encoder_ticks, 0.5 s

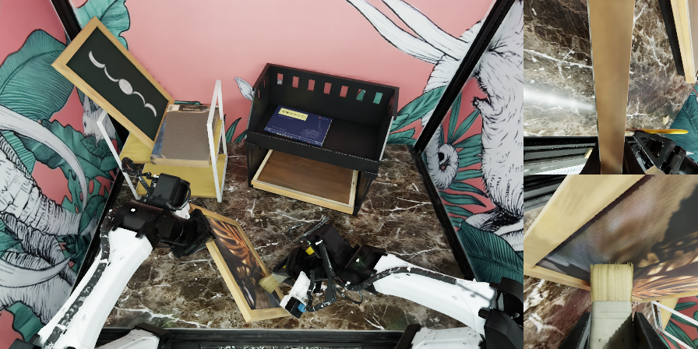R joints 49 76 43 -18 -20 -100, 176 -3 111, 11 68 -73, 35 66 67, 37. L joints -16 66 65 -65 20 -51, 230 183 199, 27 -43 -86, 45 -74 51, 14. Camera -120 52 880, 63 0 -77, 1 -100 0
2606,2914,2543,1841,1816,906,37,1871,2801,2784,1309,2271,1468,14

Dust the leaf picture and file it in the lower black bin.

2591,2812,2493,1752,1822,895,0,1869,2815,2795,1302,2270,1461,0
